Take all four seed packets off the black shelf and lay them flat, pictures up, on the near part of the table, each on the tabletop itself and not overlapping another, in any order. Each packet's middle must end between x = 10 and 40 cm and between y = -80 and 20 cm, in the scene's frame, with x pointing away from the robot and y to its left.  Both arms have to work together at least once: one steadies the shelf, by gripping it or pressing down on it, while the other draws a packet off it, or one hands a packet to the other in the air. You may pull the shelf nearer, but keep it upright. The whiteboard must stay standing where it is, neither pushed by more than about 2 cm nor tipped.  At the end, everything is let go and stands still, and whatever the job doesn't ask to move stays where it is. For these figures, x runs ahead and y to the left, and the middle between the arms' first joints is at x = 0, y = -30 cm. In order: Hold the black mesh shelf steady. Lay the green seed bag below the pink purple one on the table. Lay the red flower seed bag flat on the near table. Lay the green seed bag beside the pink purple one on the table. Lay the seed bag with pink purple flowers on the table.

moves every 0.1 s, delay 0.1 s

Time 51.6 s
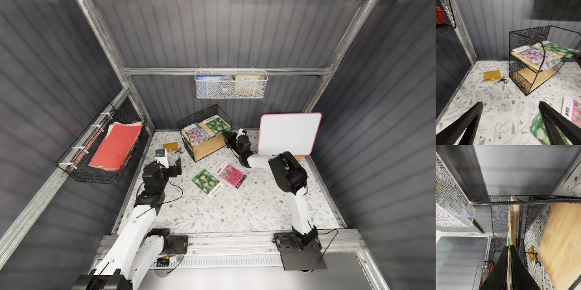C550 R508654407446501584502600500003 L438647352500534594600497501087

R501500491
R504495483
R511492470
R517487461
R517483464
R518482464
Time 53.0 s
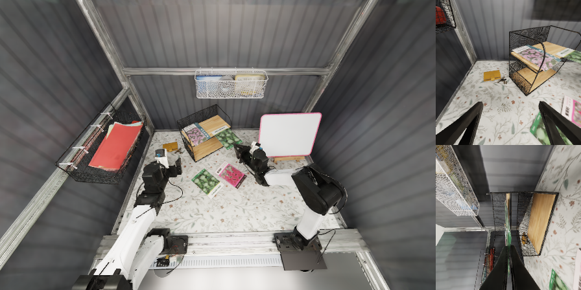C550 R525653377446508584505600494003 L438647352500534594600497501087

R515480476506500503499
R514482476505500502499
R512483479505500502499
R511483482505500502499
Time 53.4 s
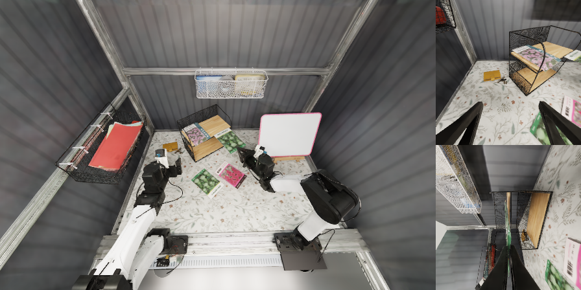C550 R529652370446508584505600494003 L438647352500534594600497501087

R509484485505500502499
R509486486505500502499
R509486486505500502499
R508486488505500502499
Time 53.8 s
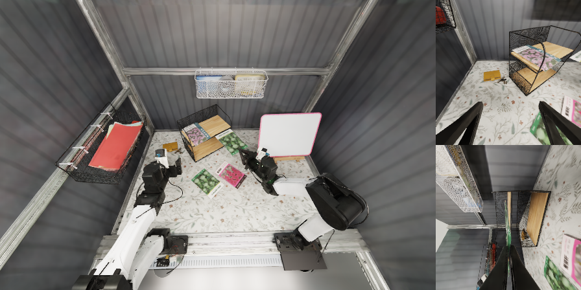C550 R530652368446507584505600494003 L438647352500534594600497501087

R507485489505500502499
R507484489505500502499
R507485490505500502499
R506486491505500502499
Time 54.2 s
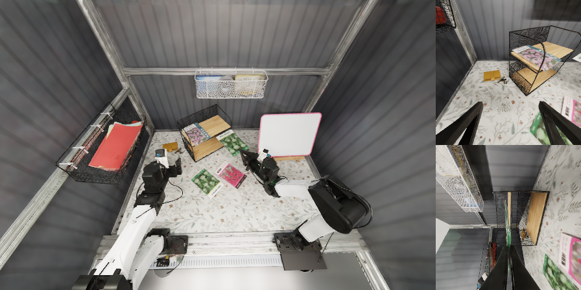C550 R532651366446507584505600495003 L438647352500534594600497501087

R505487493504500502499
R504488494504500502499
R504488494504500502499
R504488494504500502499
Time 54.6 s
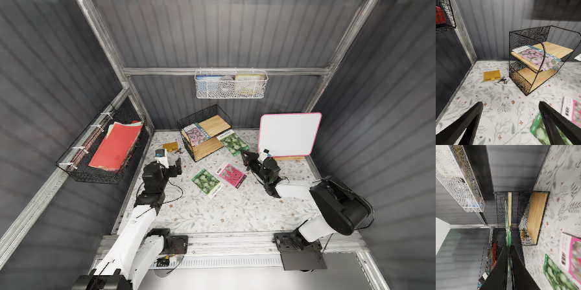C550 R532651366446507584504600495003 L438647352500534594600497501087

R503488495504500502499
R502491497503500501499
R500496499
hold
